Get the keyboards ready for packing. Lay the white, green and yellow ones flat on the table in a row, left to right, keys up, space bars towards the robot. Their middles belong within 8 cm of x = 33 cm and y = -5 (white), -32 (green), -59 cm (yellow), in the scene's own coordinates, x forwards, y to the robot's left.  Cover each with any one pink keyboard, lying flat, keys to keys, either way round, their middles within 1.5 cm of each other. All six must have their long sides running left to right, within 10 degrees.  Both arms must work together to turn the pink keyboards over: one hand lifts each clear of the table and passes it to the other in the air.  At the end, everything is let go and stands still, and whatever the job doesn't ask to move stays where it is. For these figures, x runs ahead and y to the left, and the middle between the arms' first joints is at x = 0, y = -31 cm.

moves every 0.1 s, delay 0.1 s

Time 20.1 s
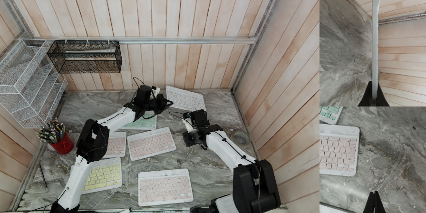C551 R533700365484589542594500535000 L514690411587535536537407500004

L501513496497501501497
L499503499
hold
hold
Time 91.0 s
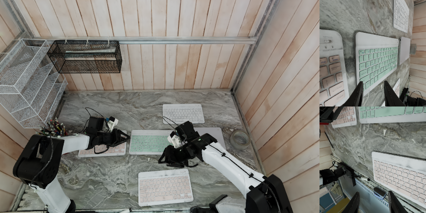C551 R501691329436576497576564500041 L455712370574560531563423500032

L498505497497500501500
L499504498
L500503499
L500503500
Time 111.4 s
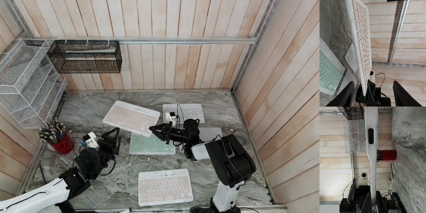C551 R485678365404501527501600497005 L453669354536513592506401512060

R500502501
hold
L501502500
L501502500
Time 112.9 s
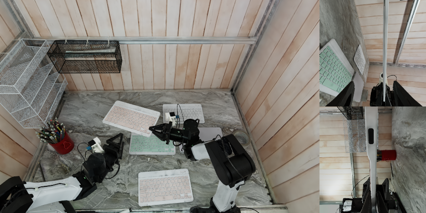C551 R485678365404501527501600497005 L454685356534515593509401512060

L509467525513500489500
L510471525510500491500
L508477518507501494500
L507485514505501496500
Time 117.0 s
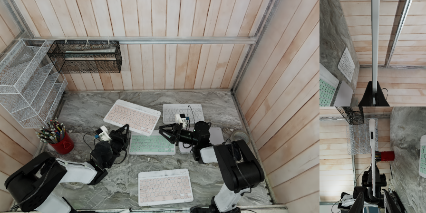C551 R499678364405502531501600497032 L460679370535502594500400502005

R533510518501497485507 L512486497509496543497
R536513527501498482500 L515482496512496556497
R541518530499499480500 L514489496513495566497
R542526527497498479500 L513499496511495572497
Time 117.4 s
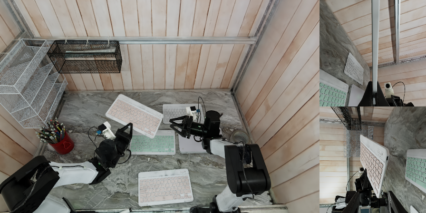C551 R511676374407512534514599503041 L465674369533504594534406492005

R547536528493497476500 L511509496509495575497
R551544530491497474500 L510511496508497577497
R557548532490497472500 L509513496507499577497
R561548533490498471500 L510517496506500578497
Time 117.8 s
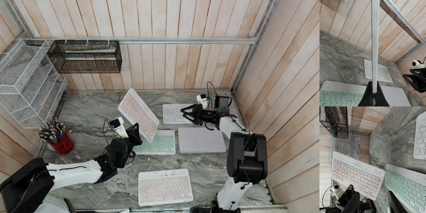C551 R527680391413531537536593506041 L471672367527512596584448483005

R560549529489497471500 L510523496504502579497
R558550527488496471500 L510527495502503580497
R555551525488495473500 L509529495501505579497
R552553522487495475500 L509529495500507579497
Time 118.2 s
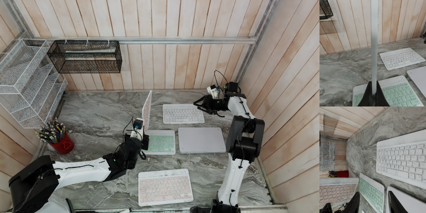C551 R548690410426555538562579505041 L478676366519522596596514477005

R541552511486495480500 L509534494499509578497
R531549502486496485500 L508537494498511577497
R516536490487497492500 L507545493497512574497
R507523485489497496500 L506550494496513572497
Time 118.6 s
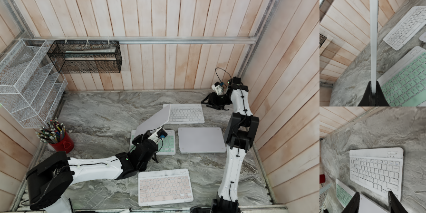C551 R562702420439571535577564504041 L485685364512533594562572467005

R501514484491498499500 L502549495496511560497
R500510488493498500500 L499546495497509550497
R500511489493499501500 L495527497499505533497
R499510489494499501500 L493511499501502521497
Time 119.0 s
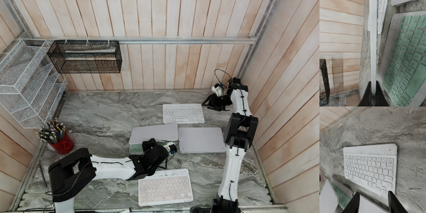C551 R563704419441574531579562503041 L488701363505542591511590458005

R499510490494499501500 L493499500502499512497
R500509492495500501500 L494496501502498507497
R500507495496500501500 L494496501502497506497
R500504497 L494497500502497505497
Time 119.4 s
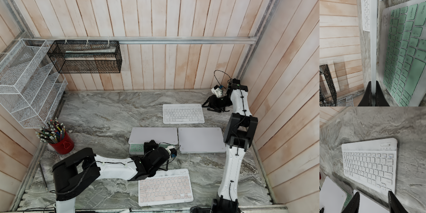C551 R563706416440575528578562501041 L488703362504543590501590457005

L494498500502497505497
R500497501 L495500499501498504497
R500497502 L497501499
R500497501 L498502499
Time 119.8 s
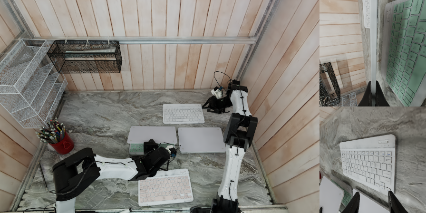C551 R563707416440576526578562499041 L487702363501541591499591459005

R500497501 L500501500
R500497501
R500497501
R500497501
R500498501
R500498501
R500498501
R500498501
R500498501
R500498501
R500498501
R500498501
hold
R500498501
R500498501
R500498501 L502511499500501499497
L503521498500502499497
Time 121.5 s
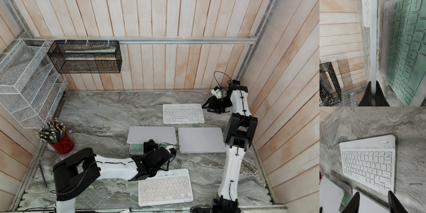C551 R563707416440576526578562500041 L487702363499541591498591459005

L502523498
L500521497
L499511497499502500529
L500503498499502499529
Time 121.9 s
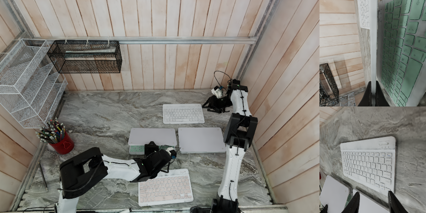C551 R563706416440575527578562500041 L488707363500541591498591459008

L499505495495502500520
L498509491491502501500
L498516485487502501500
L498521481485502500500
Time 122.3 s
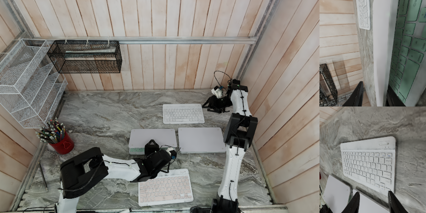C551 R563706416440575527578562500041 L488709362500543590498590457032

L498524478487502500500
L498524477490501500500
L497519482493501500500
L496518482491501501500
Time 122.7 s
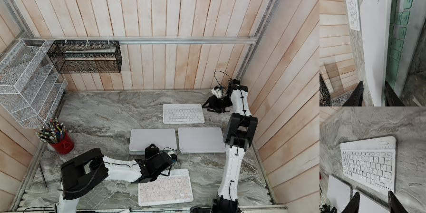C551 R563706416440575527578562500041 L489712358501550587500587450032

L493518482489501502500
L492518482488501503500
L493508481486501503500
L495497481484501502500
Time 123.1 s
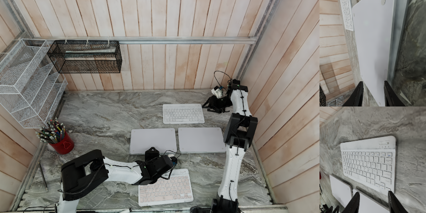C551 R563706416440575527578562500041 L488715355501554584500584446032

L495494485487501502500
L494495487490501501500
L492501489492501502500
L492505489493502503500
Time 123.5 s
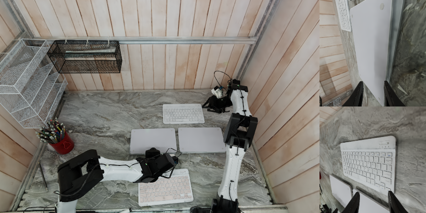C551 R563706416440575527578562500041 L489713353501560580500580440032

L493504491494502502500
L495502492495501501500
L495501493496501501500
L495501495
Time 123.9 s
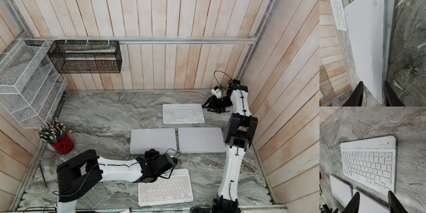C551 R563706416440575527578562500041 L488713352501563577499577437032

L496502497
L497503498
L497504498
L498503499
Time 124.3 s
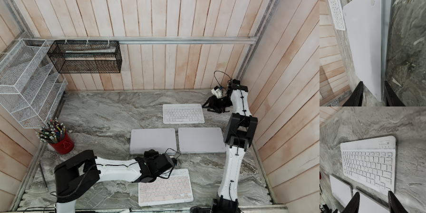C551 R563706416440575527578562500041 L487713351501565576498576435032

hold
hold
hold
hold
R499507500 L503497518500500491468
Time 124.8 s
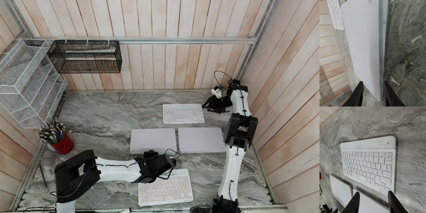C551 R563706416440575527578562500041 L487714350500565576498576435032

R500513500 L506494535498499482468
R500522500 L511490559495499470487
R499529499 L516484578493498460500
R500527500 L524482585489500455500
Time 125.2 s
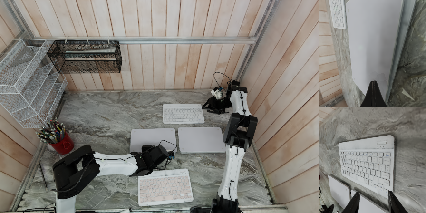C551 R563709416440576526578562500041 L486715361508568573512572432000

R500523501 L534482586487502453500
R500515502 L539491583481504455500
R500512501 L535503578476504457500
R500509500 L530514570471504462500
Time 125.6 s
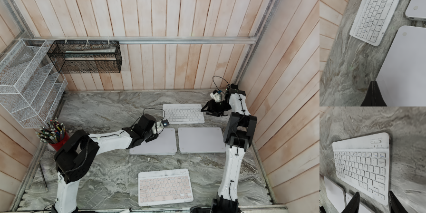C551 R563714416440575527578562500041 L490708391533567567545551427000

R500508499 L525522562468504467500
R499508498 L520529542470505475500
R499509498 L515535526473505482500
R499507498 L509531504479505489500
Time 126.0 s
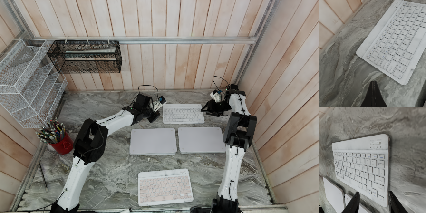C551 R563715416440575527578562500041 L496711415555565552557516420000

R500504499 L506523496486504494500
R500503500 L503515492491503497500
R500502500 L503509498496503498500
R500502500 L503507501498502498500
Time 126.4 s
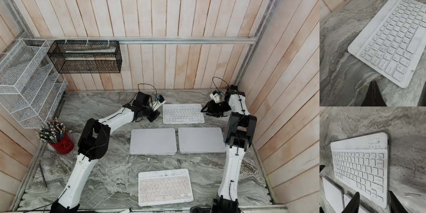C551 R563716416440575527578562500041 L496716415559569542557502418000

R500502500 L503506502
L502507502
L501507501
L501505501
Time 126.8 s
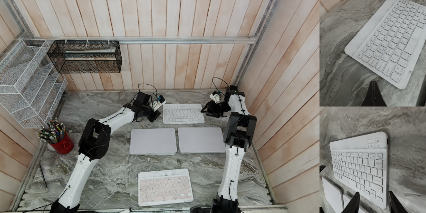C551 R563716416440575527578562500041 L498716415561568541556500417000

hold
L500497502
L500497502
L500497502
L501497501
L500497501
L500498501
L500498501
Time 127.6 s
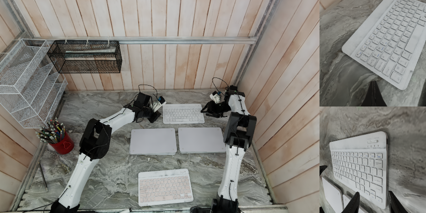C551 R563717416440575527578562500041 L498718415561569540555499417000

L500498501
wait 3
R503501498500501500500 L501499499
R507501497 L503500498
R507507497 L502506499
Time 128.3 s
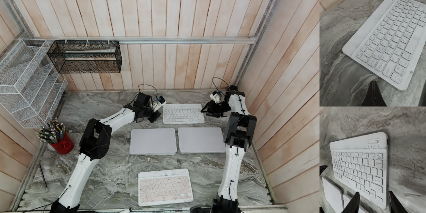C551 R563716416440575527578562500041 L498718415561568540555499417000

R505514497 L501512500
R501517497 L500516500
R498519498 L499520498
R499518498 L497525496
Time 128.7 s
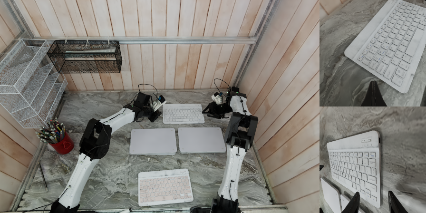C551 R565718415440575527578562498041 L499717416562566542555501417000

R500518497 L496529493497500502500
R500520495 L495532492497500502500
R500520495 L494533491497500502500
R495521494 L495533491497500502500
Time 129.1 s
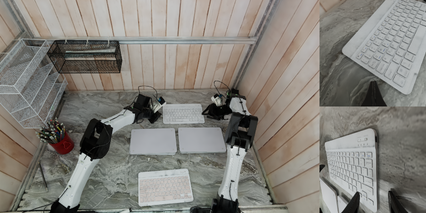C551 R565721415438573529576565499041 L498721416562566542555501417000

R492521494499500496500 L497532491497500502500
R486521494498500494500 L500531492
R481521493496500494500 L500535490497499502500
R476521493495500494500 L500535488496499503500
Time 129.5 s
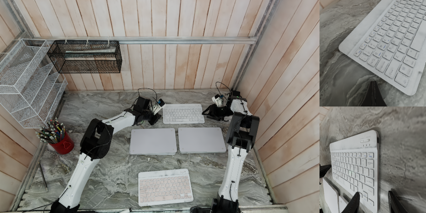C551 R564721415436570532574567501041 L498723416563564543555502416000

R473521491494500494500 L500535486495499504500
R474520489493500499500 L500535484493499504500
R476520488493500504500 L500535483492499505500
R472519486492500508500 L504535482492499505500
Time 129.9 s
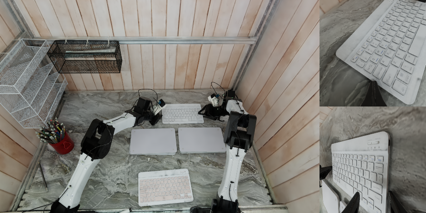C551 R559721417437570534575566504041 L500723416564562545555504416000

R464518484491499512500 L509535479492499505500
R465515485491498513500 L508535479492500505500
R468511487491497514500 L508535479492500505500
R468508487491496517500 L506531480491502505500
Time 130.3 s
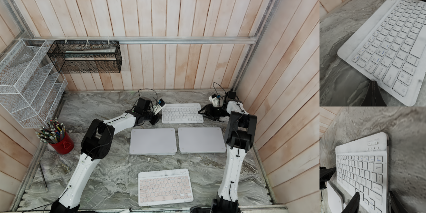C551 R559720417434566537571571502041 L499723417563562547557504418000

R469504488492495520500 L505528481491502505500
R471489489492495523487 L504523483491502504500
R475476490493495524486 L503518485491503504500
R479467491494496522492 L503515486492503504500
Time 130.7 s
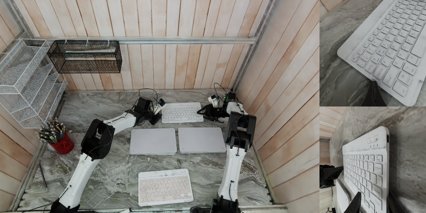C551 R557720417427559535563578501037 L499723417562563547557504418000

R483458495497497522471 L502513488493503503500
R488459497499498520471 L501512489494503502500
R491466497499498518486 L500510491494503502500
R497486496498499509492 L500510492495502502500
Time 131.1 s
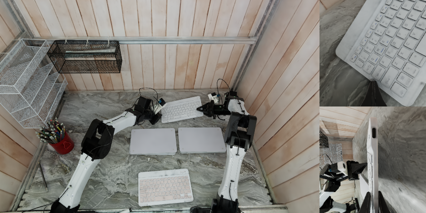C551 R552708416413539530541591499009 L499723417561565545557503418000

R499497497498499503495 L498506494495502502500
R500499497498500502495 L497505494496501502500
R500499498499500501495 L497502495496501502500
R501498498 L497500495497501502500
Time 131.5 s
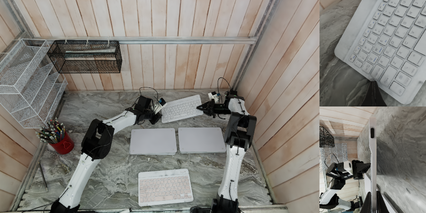C551 R551705416411534529535593499006 L499722416562566543556501417000

R501497498 L497496496497501501500
R502496498 L498494497
R501497499 L499493497
R501497499 L500493498
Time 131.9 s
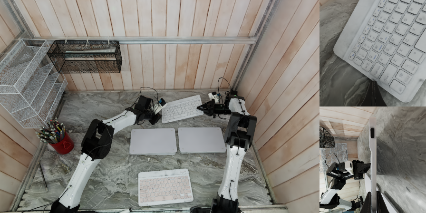C551 R551705416411534529535594498006 L499722415561567541556500417000

R500497499 L499495497
R500497499 L499496497
R500497500 L499496497
R500497500 L499496497
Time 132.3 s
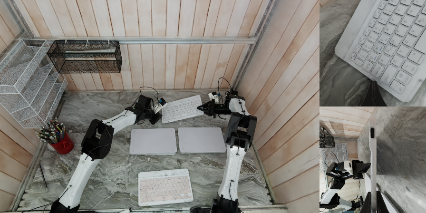C551 R551705415411534529535594498006 L499722415561567541556500417000

R500497500 L499496498
R500497500 L499495499
R500497501 L500494500
R500497501 L500493501
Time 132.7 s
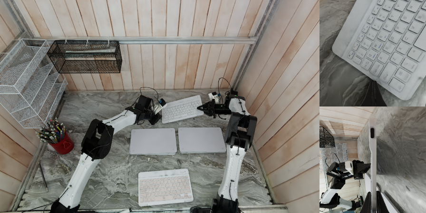C551 R551705415411534529535594498006 L499723414561569539555499417000

R500497501 L500493502
R500498501 L500493502
L500493502
L500493502
L500493502
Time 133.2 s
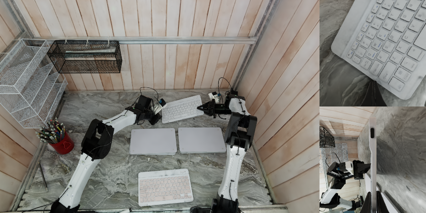C551 R551705415411534529535594498006 L499723414561569539555499416000

L500495502
L500498501
hold
hold
